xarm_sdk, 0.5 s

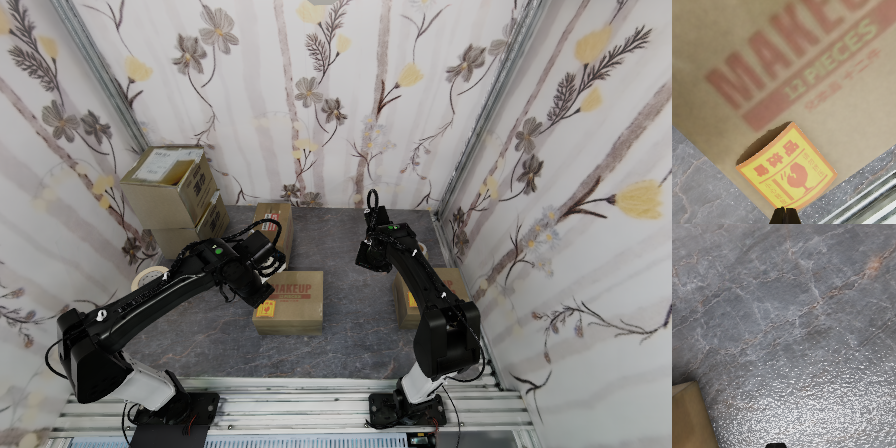R 354 -209 172, 29 11 -95, -26 -95 -19, 0. L 231 95 187, 12 -16 -98, -61 -79 6, 0. Camera -111 -86 883, 67 -2 -75, 0 -100 3
right.set_servo_cartesian([354.4, -209.3, 172.2, -168.8, -14.3, -18.0])
right.set_gripper_position(0)
left.set_servo_cartesian([230.7, 95.1, 186.5, 176.6, -10.9, -37.3])
left.set_gripper_position(0)

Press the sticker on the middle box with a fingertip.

right.set_servo_cartesian([292.8, -140.0, 169.0, -165.6, -9.6, -5.0])
left.set_servo_cartesian([227.3, 94.4, 164.3, 179.6, -8.0, -43.1])
